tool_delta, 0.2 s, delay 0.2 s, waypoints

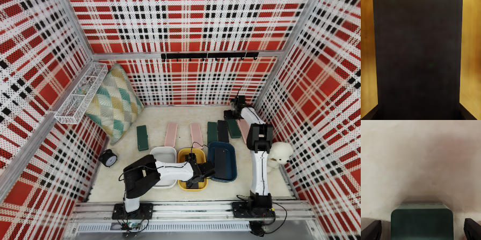R 374 851 730, -2 87 50, 100 -1 5, 87. L 56 862 294, -1 94 34, 100 1 0, 68. Camera 888, -1 77 64, 100 1 0

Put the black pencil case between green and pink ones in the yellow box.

R493499515500500500501 L500504505498500500484
